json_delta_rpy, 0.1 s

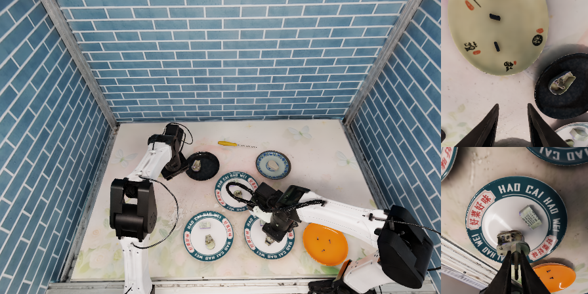R 189 -125 63, 2 1 -100, 71 -70 1, 12. L 455 212 67, 17 4 -99, 46 -89 4, 44. Camera -78 74 899, 61 -5 -79, -10 -99 -1

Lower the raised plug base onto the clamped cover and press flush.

{"right": {"rotation": {"roll": 0.2, "pitch": -0.1, "yaw": -0.1}, "grip": 0.00}, "left": {"position": {"x": 18.0, "y": 14.4, "z": -2.5}, "rotation": {"roll": -0.6, "pitch": 0.3, "yaw": 3.5}, "grip": 0.46}}
